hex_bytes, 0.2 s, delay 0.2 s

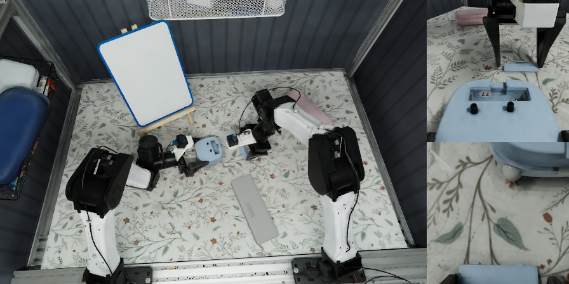R 99 822 383, -41 90 -14, -32 0 95, 64. L -60 799 366, 93 18 32, 33 -1 -94, 87. Camera 836, -2 89 45, 100 2 0

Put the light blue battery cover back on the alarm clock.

8008008007F280180F68680080080080080080020C
